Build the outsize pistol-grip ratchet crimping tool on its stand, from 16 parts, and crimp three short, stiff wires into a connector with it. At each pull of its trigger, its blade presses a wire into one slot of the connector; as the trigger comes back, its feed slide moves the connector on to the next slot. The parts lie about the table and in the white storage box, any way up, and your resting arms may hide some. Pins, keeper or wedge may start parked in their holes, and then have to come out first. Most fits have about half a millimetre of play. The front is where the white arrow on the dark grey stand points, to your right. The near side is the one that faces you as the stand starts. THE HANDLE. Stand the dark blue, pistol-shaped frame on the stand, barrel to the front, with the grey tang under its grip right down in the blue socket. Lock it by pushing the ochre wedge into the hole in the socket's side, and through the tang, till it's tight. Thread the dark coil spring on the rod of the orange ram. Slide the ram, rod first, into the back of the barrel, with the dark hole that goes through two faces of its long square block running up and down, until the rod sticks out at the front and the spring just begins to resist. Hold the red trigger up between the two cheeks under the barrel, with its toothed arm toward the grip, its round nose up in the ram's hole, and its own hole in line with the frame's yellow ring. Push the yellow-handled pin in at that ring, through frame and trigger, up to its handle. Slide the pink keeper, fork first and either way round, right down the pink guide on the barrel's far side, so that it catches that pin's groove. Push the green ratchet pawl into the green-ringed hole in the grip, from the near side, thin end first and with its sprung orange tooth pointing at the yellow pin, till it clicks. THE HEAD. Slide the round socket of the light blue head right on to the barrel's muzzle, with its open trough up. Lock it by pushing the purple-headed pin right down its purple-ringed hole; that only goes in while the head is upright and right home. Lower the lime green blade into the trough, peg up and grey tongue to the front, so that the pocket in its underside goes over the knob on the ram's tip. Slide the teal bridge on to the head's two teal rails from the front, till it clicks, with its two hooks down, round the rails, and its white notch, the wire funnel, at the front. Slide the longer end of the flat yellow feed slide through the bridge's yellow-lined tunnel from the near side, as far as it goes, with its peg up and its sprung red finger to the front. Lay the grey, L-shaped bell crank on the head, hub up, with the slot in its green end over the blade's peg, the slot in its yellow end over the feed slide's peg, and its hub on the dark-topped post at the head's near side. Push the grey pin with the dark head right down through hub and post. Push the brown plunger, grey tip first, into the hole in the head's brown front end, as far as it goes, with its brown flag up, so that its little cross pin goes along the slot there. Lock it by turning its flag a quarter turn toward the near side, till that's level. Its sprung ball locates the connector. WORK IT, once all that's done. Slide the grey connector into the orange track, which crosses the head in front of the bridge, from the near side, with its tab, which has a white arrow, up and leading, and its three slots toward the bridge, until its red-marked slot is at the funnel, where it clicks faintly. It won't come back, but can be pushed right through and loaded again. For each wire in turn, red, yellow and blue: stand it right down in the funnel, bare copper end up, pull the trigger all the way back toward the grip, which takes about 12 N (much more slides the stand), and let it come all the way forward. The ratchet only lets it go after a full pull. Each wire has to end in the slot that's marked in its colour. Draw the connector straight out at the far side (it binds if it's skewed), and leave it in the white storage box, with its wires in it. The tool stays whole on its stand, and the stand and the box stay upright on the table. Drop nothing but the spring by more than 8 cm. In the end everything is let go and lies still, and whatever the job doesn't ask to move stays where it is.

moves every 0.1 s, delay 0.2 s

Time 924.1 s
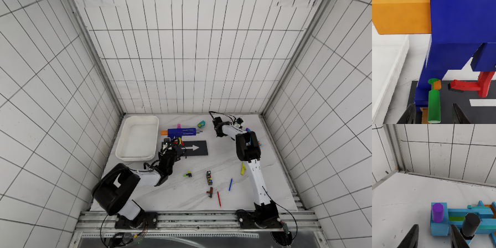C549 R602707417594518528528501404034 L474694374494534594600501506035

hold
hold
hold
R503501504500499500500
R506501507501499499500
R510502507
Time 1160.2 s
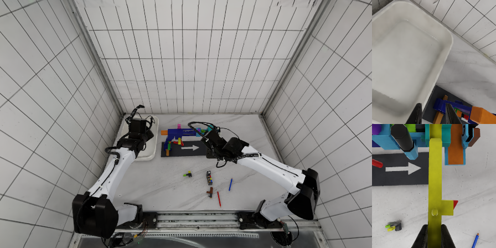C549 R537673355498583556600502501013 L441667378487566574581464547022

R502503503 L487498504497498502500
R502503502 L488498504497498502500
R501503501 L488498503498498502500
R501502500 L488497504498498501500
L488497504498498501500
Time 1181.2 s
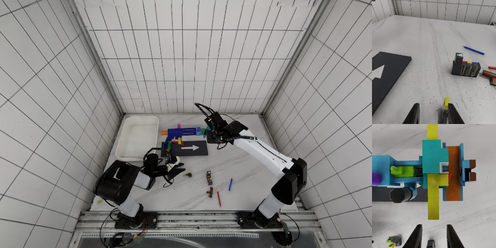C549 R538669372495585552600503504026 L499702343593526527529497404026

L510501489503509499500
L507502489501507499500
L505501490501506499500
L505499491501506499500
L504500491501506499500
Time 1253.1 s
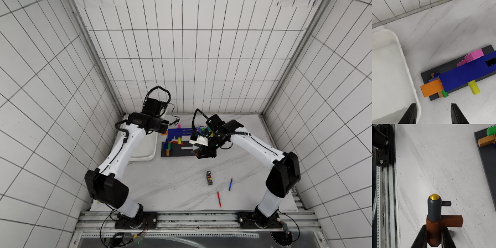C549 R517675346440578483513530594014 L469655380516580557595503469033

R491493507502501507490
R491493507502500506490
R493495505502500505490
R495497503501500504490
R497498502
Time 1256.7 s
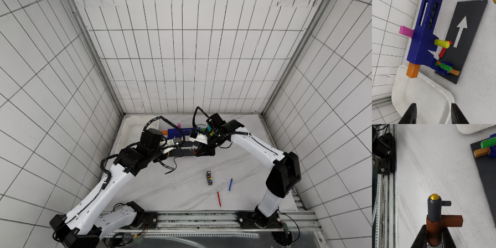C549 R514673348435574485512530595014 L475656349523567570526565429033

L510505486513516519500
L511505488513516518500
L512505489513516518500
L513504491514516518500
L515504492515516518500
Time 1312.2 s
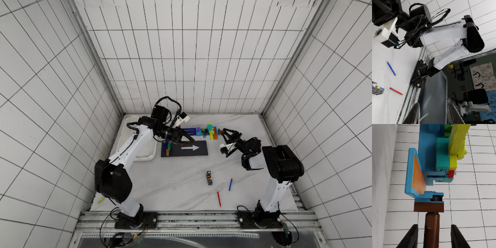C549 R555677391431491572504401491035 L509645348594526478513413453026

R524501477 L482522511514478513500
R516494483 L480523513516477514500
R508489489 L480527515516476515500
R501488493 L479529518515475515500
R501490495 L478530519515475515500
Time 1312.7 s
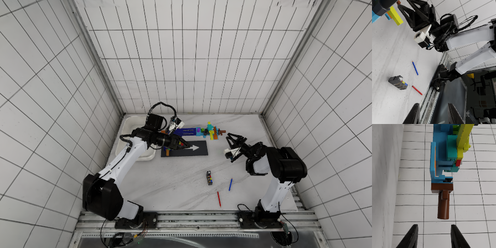C549 R562681385431492572503400492035 L502658349590544506541424449026

R502492496 L478528520516475515500
R502492496 L478528520517475515500
R502493497 L477527521517475514505
R502497498 L477526522517475514505
L477525524518474514500
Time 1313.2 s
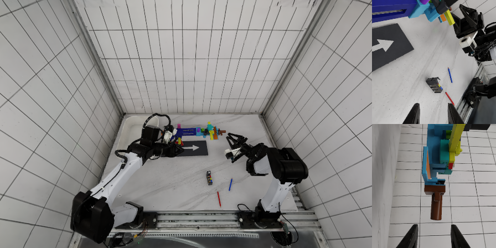C549 R562678384431491571504401490035 L494671351575557533565440453028

R501502500 L476523525519474514500
L475522526519474513500
L474520528520473512500
L474519529520473512505
L475517529521473512505
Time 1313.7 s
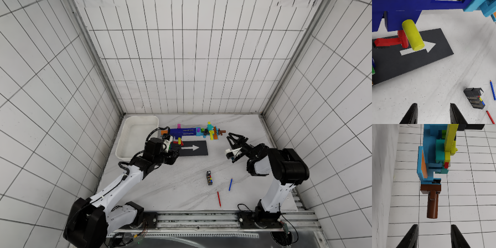C549 R563678383431490571504401490035 L485686355551563558586462465031

L474517531521472511500
L474520531521472511500
L474520530522472510500
L476514529522473509500
L481500524520479505500
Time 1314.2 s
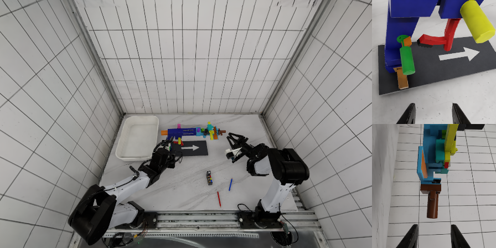C549 R563678383431490572504401490035 L477702362521560577598485485035

L486495519517484502500
L489495514513488501500
L491504508509490502500
L492508504506492503500
L493506502505493503500
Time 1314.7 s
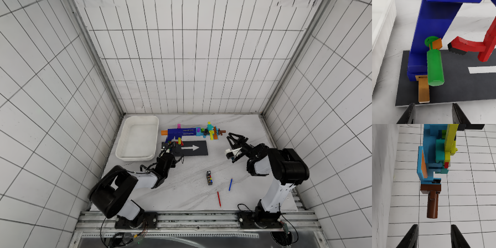C549 R563678383431490572504401490035 L473708368503551586600494500035

L494503502504494502500
L495503501504495502500
L495504501503495502500
L495505501503496503500
L495505501503496503500
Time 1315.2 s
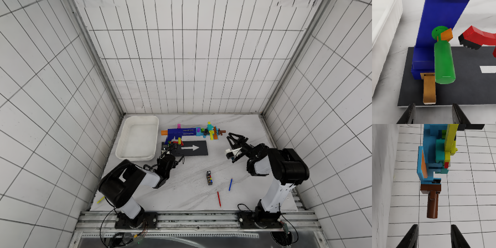C549 R563678383431490572504401490035 L471712368497550586600498504035

L496501500503496502500
L497498500503497501500
L498496500504497501500
L498496500504497500500
L498496500503497501500
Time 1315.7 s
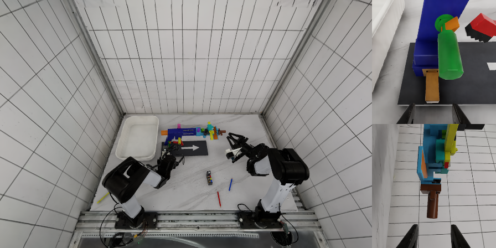C549 R563678383431490572504401490035 L471714369495550586600499506035

L497497499503498501500
L497498499
L498499499
hold
hold
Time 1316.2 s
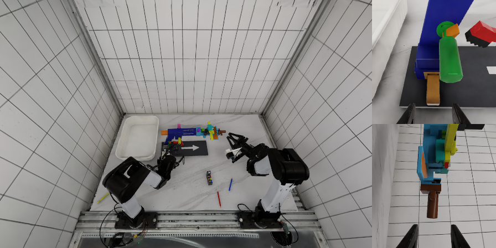C549 R563678383431490572504401490035 L470713369494548588600500508035

hold
hold
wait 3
L500503506
L500505511500501499500
L501505514
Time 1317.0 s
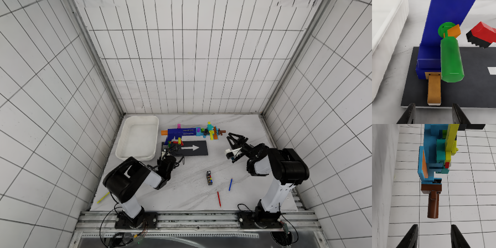C549 R563678383431491572504401491035 L470713369493547588600500508035

L502498516502501497500
L504494517503501497500
L505494517503501497500
L503497516502501497500
L502499515501501497500
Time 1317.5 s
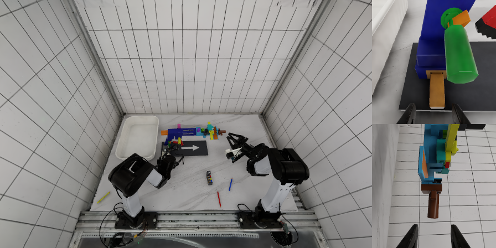C549 R563678383431491572504401491035 L470717371492549587600502508035

L502498515502500497500
L503496513502501497500
L504494511502501497500
L503494508
L503494508
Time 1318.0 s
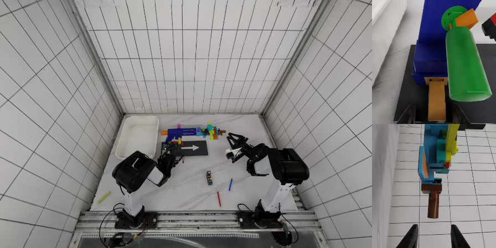C549 R563678383431491572504401491035 L469718373492549587600502508035

L503494508
L503494508
L502495507
L501497504
L501499501
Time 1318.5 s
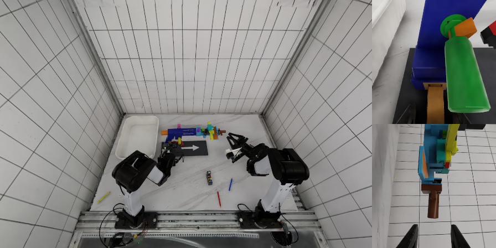C549 R563678383431491572504401491035 L470717375494548587600500507035

hold
hold
L500499500500500500465
L500499500500500500465
L500499500500500500486
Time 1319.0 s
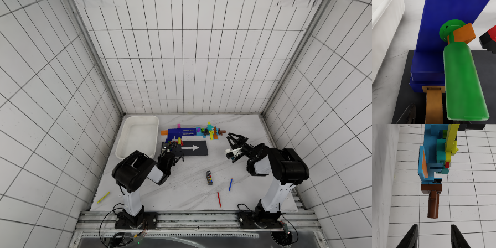C549 R563678383431491572504401491035 L470717375494548587600500507015

L500499500500500500486
L500499500500500500486
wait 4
L500500501
L500500503
L500500504
L500500505
L500500506
L500499507
L500499509
L499499510
L499499510
L499499510
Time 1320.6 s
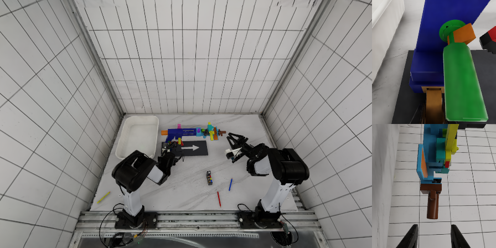C549 R563678383431491572504401491035 L470717375494548587600500507015

L499499509
L499499510
L499499510
L499499510
L499499510
L499499509
L499499509
L499499510
L499499510
L499499509
L499499510
L500499507
L501500504
L501500502
L501500502500500500521
L501500502500500500521
L501500502500500500517
L500503500
L499504499
L499504499
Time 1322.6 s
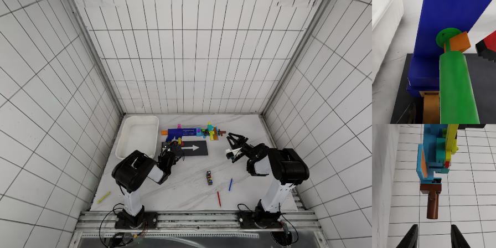C549 R563678383431491572504401491035 L470716376494548588600499507035

L499504499
L499504499
L499504499
L499503499
L499503499
L499503499
L499502499
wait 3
R499507495491499500500 L499497490
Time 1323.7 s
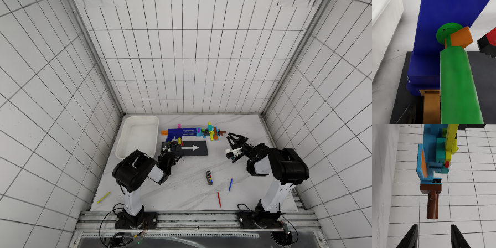C549 R563678383431491572504401491035 L470717376494548587600500507035

R498514490482498499500 L498494480498499501500
R496515482476497499500 L501487473499500500500
R493515475473496499500 L504479471502500499500
R492520472469495499500 L503483480
R490526469466494499500 L498493487
R489529467464494499500 L496499494
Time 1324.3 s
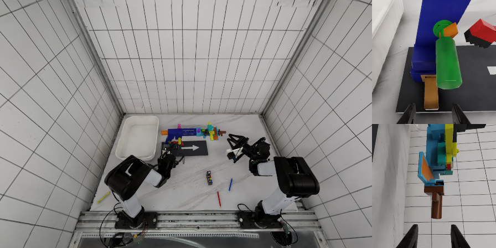C549 R562679380430506572503401512035 L472712369497548588600500504035

R487527466464494500500 L496499495
R484523466466493500500 L497498496
R483519465467493500500 L497498496
R482518465468493500500 L497497497
R482515465469494500500 L499497498
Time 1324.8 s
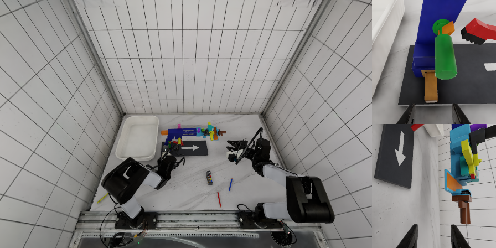C549 R560686370428533561501413549035 L471713368495549587600501506035

R482515465470494500500 L501497499
R483513466470495501500
R483513467470496501500
R482512468470496501500
R480514468470496501500
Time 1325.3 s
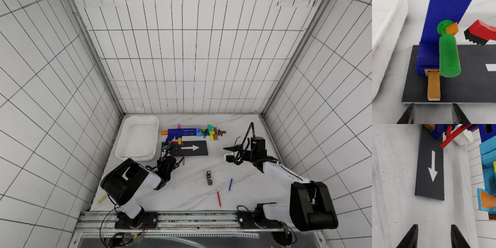C549 R554690360425551542496434575035 L471712367494548587600500507035

R480516469469497500500
R479516468469497500500
R479514469469497500500
R479513470471497501500
R481511473474498501500
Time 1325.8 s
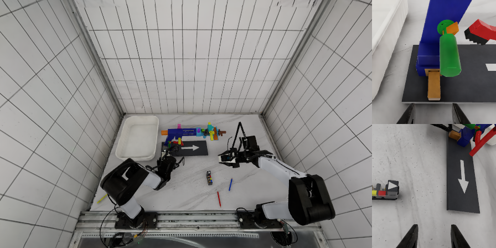C549 R545697351424563516491466593035 L470712367494548587600500507035

R483508476478498502500
R484504479482498502500
R485501483485498503500
R486499485488497503500
R487499486489497504500
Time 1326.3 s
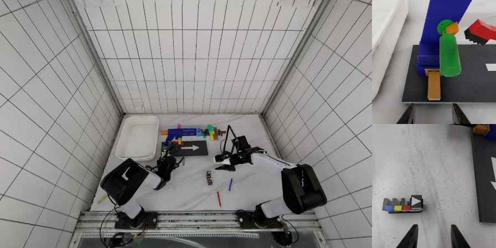C549 R541702345426567502489486598035 L470712367494548587600500507035

R487498486490497504500
R487498486490497504500
R487497486490497504500
R489496488492498504500
R492495489493498504500
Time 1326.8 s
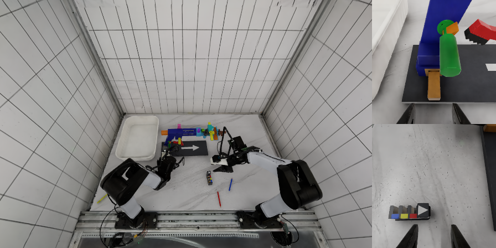C549 R538703344426567496488493599035 L470712367494548587600500507035

R493494491495498504500
R494494491495498504500
R494494491495498503500
R494494491495498503500
R495495493496498503500
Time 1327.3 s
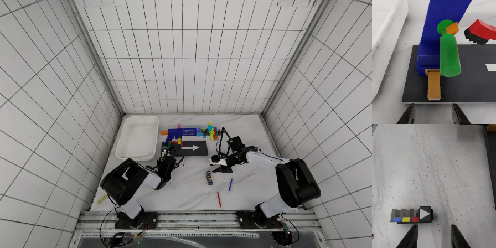C549 R538704343426567494488495599035 L470712367494548587600500507035

R497497495497499502500
R499498497
hold
hold
hold
